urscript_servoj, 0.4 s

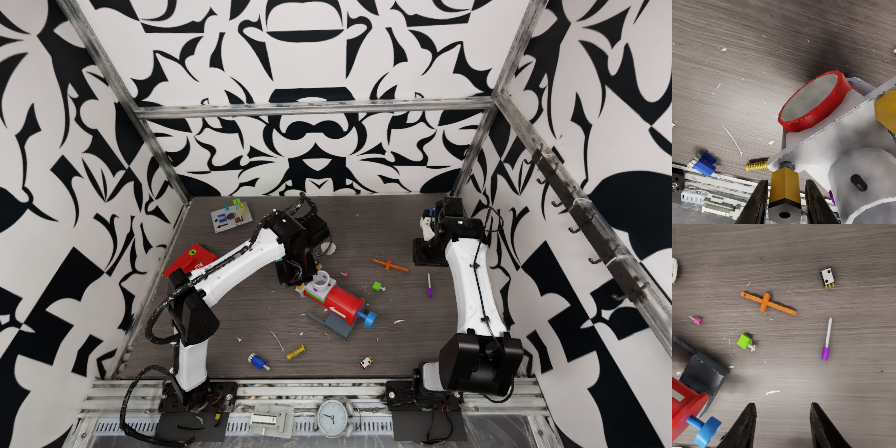R joints -7 81 83 -73 -7 -4, 301 -314 216, 33 9 -94, 0 -100 -10, 36. L joints -47 115 113 -87 -1 -62, 258 31 163, -1 2 -100, 29 -96 -2, 25. Camera -133 -87 921, 62 1 -78, 0 -100 -2
servoj([-0.1143, 1.4151, 1.4463, -1.2762, -0.1293, -0.0742]) # right
rq_move(153) # right
servoj([-0.8148, 2.0066, 1.9709, -1.5231, -0.0124, -1.0903]) # left
rq_move(185) # left

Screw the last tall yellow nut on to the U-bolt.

rq_move(154) # right
servoj([-0.8148, 2.0066, 1.9760, -1.5308, -0.0124, -1.0903]) # left
rq_move(214) # left
